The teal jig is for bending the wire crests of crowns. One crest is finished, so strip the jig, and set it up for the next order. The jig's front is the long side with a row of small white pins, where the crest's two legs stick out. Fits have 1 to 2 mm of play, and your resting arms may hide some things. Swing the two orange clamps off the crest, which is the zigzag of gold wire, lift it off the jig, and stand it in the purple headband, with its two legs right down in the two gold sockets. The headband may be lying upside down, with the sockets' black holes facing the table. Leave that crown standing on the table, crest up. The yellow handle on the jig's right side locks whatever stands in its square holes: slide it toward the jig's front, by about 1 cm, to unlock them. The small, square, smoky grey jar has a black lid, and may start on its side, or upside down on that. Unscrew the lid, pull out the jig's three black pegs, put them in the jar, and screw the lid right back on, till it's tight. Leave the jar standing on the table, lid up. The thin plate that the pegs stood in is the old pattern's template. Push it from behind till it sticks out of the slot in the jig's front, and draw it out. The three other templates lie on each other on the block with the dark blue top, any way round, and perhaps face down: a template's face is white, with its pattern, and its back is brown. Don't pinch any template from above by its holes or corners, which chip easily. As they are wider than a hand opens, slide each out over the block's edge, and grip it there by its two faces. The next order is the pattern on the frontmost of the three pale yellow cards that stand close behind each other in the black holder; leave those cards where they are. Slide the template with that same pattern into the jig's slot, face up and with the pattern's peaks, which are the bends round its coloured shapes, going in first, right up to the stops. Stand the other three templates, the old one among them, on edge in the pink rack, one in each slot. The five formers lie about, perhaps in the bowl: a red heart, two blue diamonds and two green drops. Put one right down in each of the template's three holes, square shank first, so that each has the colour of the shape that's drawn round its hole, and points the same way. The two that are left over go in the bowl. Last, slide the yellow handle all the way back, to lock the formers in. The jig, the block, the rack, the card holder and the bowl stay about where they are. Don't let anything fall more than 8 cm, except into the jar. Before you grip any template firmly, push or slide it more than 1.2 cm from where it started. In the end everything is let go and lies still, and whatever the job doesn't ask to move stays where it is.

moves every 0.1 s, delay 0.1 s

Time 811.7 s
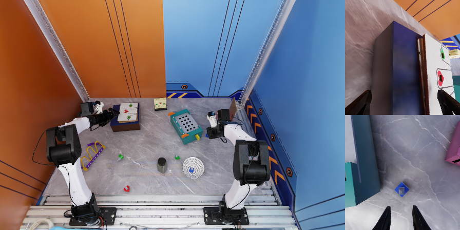C549 R560700395487588546596499529029 L410697425545560566577436506091

L502510498498501498500
L502510498498501498500
L502510498
L502509498
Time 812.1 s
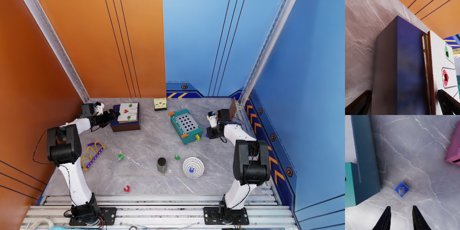C549 R560700395487588546596499529029 L410698425546560565576436506091

L502508497
L502509497498500498500
L502509497497500498500
L502509497497500498500
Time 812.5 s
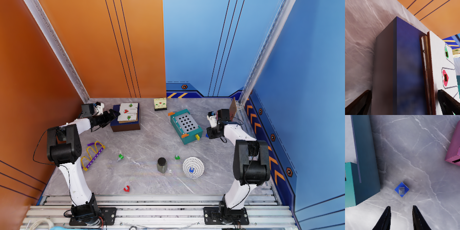C549 R560700395487588546596499529029 L410698425546560566576436505091

L502509496497500498500
L502508497497500498500
L502508496497500498500
L501508496497500499500
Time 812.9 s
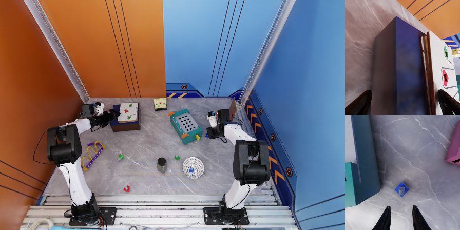C549 R560700395487588546596499529029 L410698425546559566576435505091

L501508496497500499500
L501507496497500500500
L500507496497500500500
L500507496497500500500
L500507497
L500507497
L500506497
L500506497
L500506497
L500506497
L500506497
L500506497
L500506497
L500505498
L500504498
L500505498
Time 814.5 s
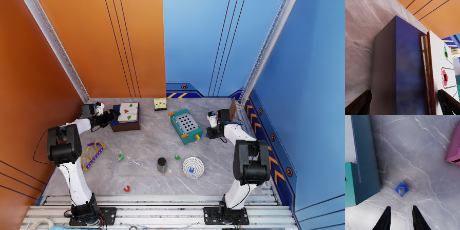C549 R560700395487588546596499529030 L411698425547559566575434505092

L500505498
L500505498
L500505498
L500505498
L500505498
L500505498
L500505498
L498504495
L495504492499499501500
L496505488
L497505484
L499504480
L498504478496499502500
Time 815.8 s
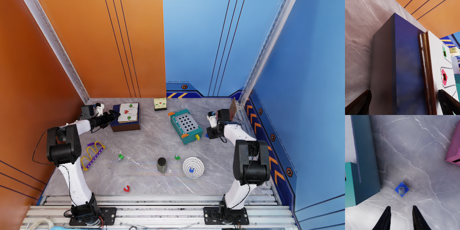C549 R560700395487588546596499529030 L411699423549557566574433503092

L498503478496499502500
L498502478497498502500
L498502478497498502500
L497501478497498503500
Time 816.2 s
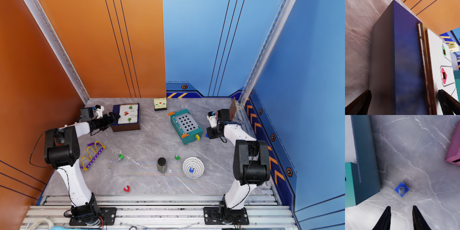C549 R560700395487588546596499529030 L412699418549557566574432503092

L497503482495498502500
L497506484494498502500
L497497488495498502500
L496488489496498502500
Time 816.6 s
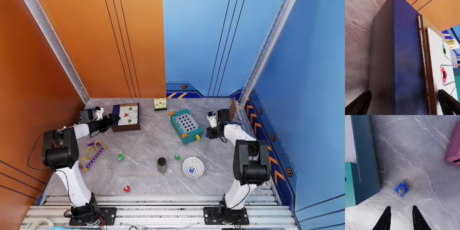C549 R560700395487588546596499529030 L412699416549558565574432504092

L496479491497498503500
L495470495500498503500
L494462500503498504500
L493455505507498504500
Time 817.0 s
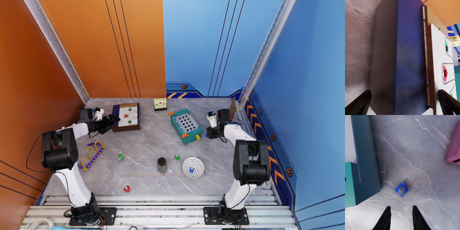C549 R560700395487588546596499529030 L413699412549563560573433511092

L492456508509498504500
L492457511511499504500
L493456513513499504500
L494456514514499504500
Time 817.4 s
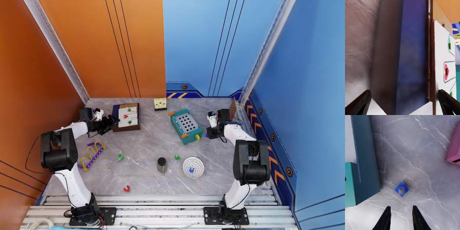C549 R560700395487588546596499529030 L413699411549566557573433514092

L494456515514499504500
L493456515514499504500
L494457515514499504500
L496460516514500503500
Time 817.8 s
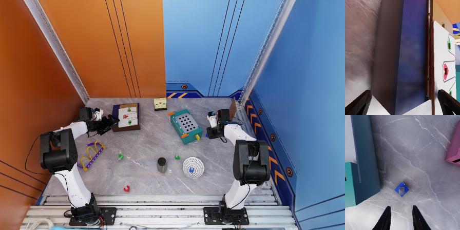C549 R560700395487588546596499529030 L412696411547566558574435513092

L497469514512500502500
L498483510508500501500
L499495505504500500500
L500500502
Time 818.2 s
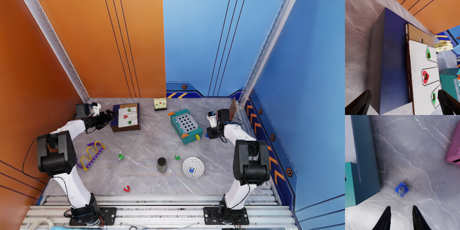C549 R560700395487588546596499529030 L411688414546561565576435507092

hold
L501502499
L501503499
L501503498
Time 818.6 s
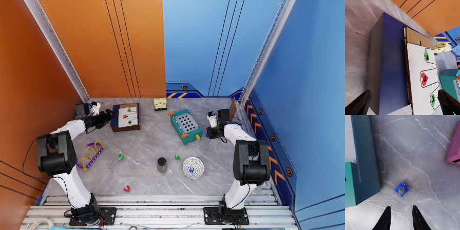C549 R560700395487588546596499529030 L411687415546560566576436506092

L501503498
L501504498
L501503498
L501503498
L501503498
R499506507502500500500 L501503498
R498512512 L501503498
R498514514503500500500 L500503498
R497520513 L500503499
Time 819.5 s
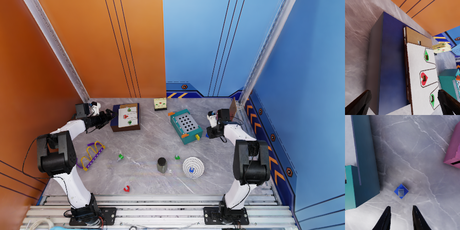C549 R560700396487586548596498529030 L411687415546560566576435506092

R496521510
R496521508
R497520506
R497520504498500500500
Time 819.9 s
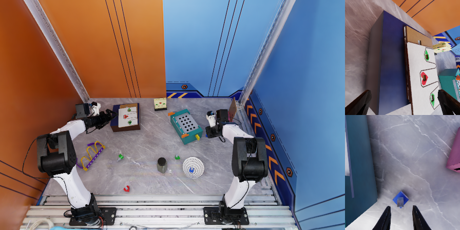C549 R559703399486586550596498529030 L411688415546560565576435506092

R497522503
R497522503497500500500
R497519503
R498515503
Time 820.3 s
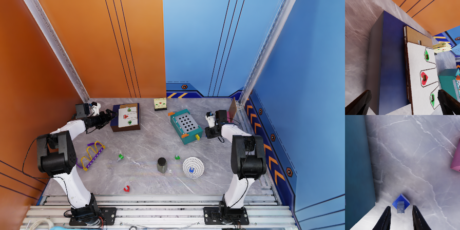C549 R559706400486587548596499529030 L411688415546560566576435506092

R498512503
R499511502
R499511502
R499512502
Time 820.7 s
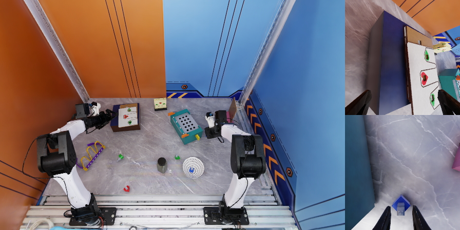C549 R559707400486586549596499529030 L411688415546560566576435506092

R499510501
R499506500
hold
hold
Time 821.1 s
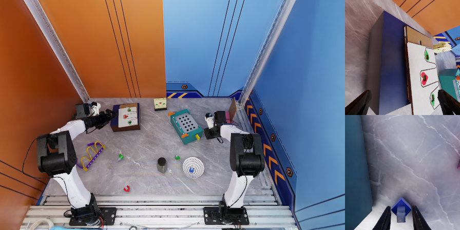C549 R558709401487587548596499529030 L411688415546560566576435506092

hold
R500502498
R500502498
R500502498
R500502498
R500502498
R500502498
R500501498
R500502498499500500492
R500501498499500500492
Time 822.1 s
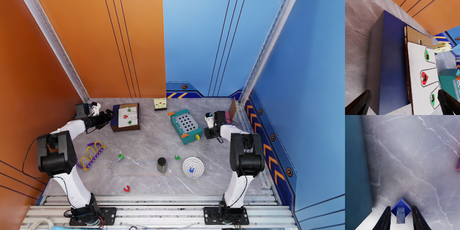C549 R558709401487587548596499529025 L411688415546560565576435506092

R500501498499500500484
R500501498499500500486
R500501498499500500489
R500501498499500500492
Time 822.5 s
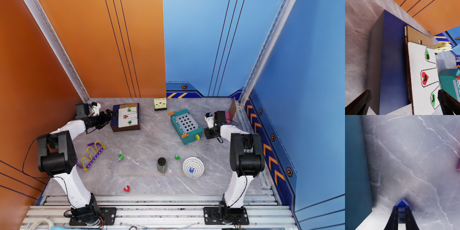C549 R558709401487587548596499529010 L411688415546560565576435507092

R500501498499500500495
R500501499499500500495
hold
R500501498
R500501498
R500501498
R500501498
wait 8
R500492495497500500492 L502498489
R500483492496501500492 L503495479
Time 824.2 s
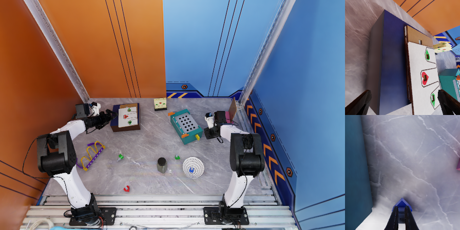C549 R558709400487587548596499529010 L411688414546560565576435507092

R499474481496501500492 L504492473
R497465473 L502478476504501501500
R498466482 L501472487507501502500
R496467480504501500492 L501476494506501501500
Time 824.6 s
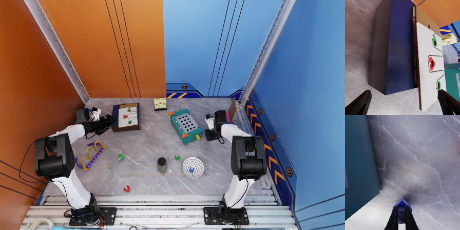C549 R558704392487591540596501529010 L412690406546562563575435509092

R496472477504502500491 L501484497504501501500
R494473468503502500491 L501487498503500500500
R496475480505502500491 L501488498503500500500
R496474481506502500491 L501487498503500500500
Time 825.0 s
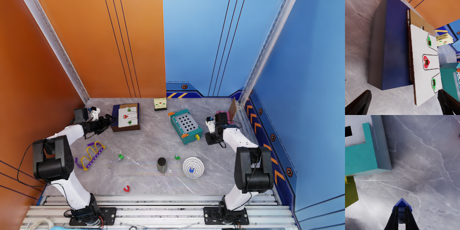C549 R556698381488591539596501528010 L412689406547562563575435508092

R495477478506503500491 L501487499503500500500
R493476468505503500491 L500489500
R494477480506502500491 L500494500
R494478481506503500491
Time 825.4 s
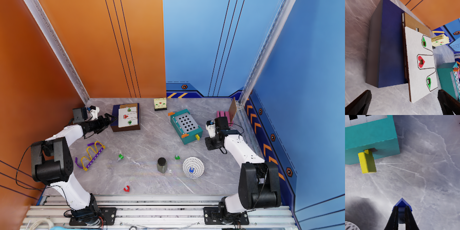C549 R554694370489591539596501527010 L412686406547560565576435506092

R494482478505505500491
R492482470505505500491
R489480468507506500491
R487480469508507501491
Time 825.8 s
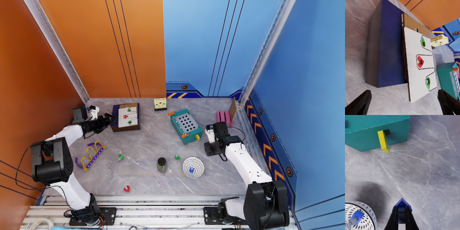C549 R551690360490591540597500525010 L412686406547560565576435506092

R488484473508507501491
R484487476509507502491
R479489478510506503491
R481491486510505503491
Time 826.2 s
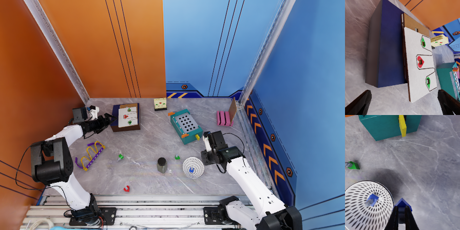C549 R544688347490589544597499525010 L412686406547560565575435506092

R478494492510503505491
R473499496510500505491
R470500498510498506491
R476505502509499506491
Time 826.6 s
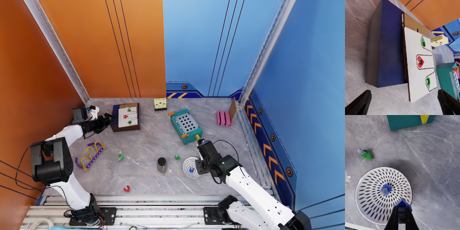C549 R535692339487589544595499530010 L412686406547560565575435506092

R485507508509501505491
R489509509508502504491
R489506510508501504491
R490502512508501505491
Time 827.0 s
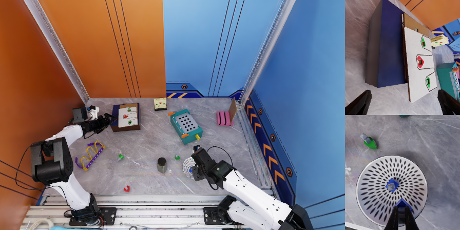C549 R534698337488589543595498531010 L412686406547560565575435506092

R492501513508502505491
R492500514507502505491
R492499514507501504491
R493498513507501504491
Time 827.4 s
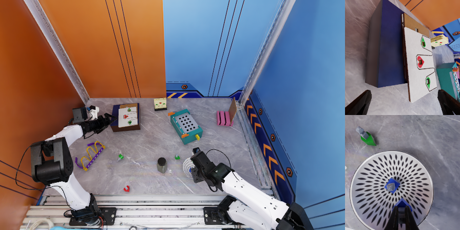C549 R534701337488589543595498531010 L412686406547560565575435506092

R494499511506501504491
R496500510506501503491
R496501509505501503491
R496499509505501502491
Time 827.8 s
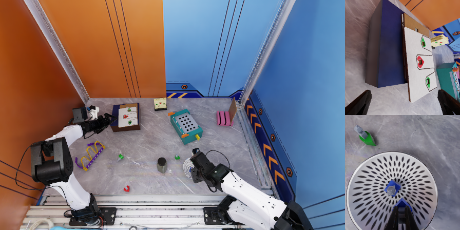C549 R534703337487589544595498531010 L412686406547560565575435506092

R496497509505501502491
R496495510505501503491
R496495510505501503491
R496495509505501503491
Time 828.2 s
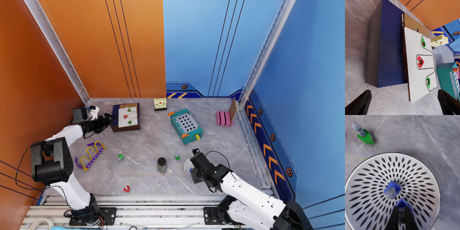C549 R534703337488589544595498531010 L412686406547560565575435506092

R495495509505501503491
R496495508505501502491
R497496506504501502491
R498495506503501502491
